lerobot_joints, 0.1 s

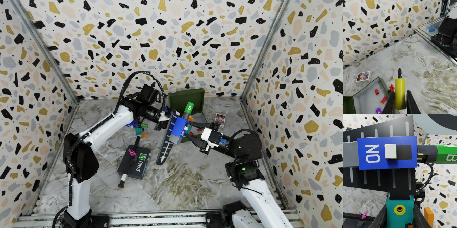R joints 15 47 40 26 -53 -13, 207 -113 419, 36 91 21, 76 -42 50, 34. L joints -35 120 114 -48 58 66, 322 -95 272, -23 -88 -42, -89 36 -27, 13. Camera -119 -55 884, 64 -2 -77, -3 -100 0
{"right_j1.pos": 14.6, "right_j2.pos": 46.6, "right_j3.pos": 40.0, "right_j4.pos": 26.4, "right_j5.pos": -52.7, "right_j6.pos": -13.4, "right_grip.pos": 36, "left_j1.pos": -35.4, "left_j2.pos": 119.7, "left_j3.pos": 113.8, "left_j4.pos": -47.9, "left_j5.pos": 58.0, "left_j6.pos": 65.6, "left_grip.pos": 14}

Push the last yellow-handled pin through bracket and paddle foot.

{"right_j1.pos": 14.6, "right_j2.pos": 46.6, "right_j3.pos": 40.0, "right_j4.pos": 26.4, "right_j5.pos": -52.7, "right_j6.pos": -13.4, "right_grip.pos": 0, "left_j1.pos": -33.0, "left_j2.pos": 111.8, "left_j3.pos": 112.7, "left_j4.pos": -41.0, "left_j5.pos": 63.2, "left_j6.pos": 70.6, "left_grip.pos": 0}
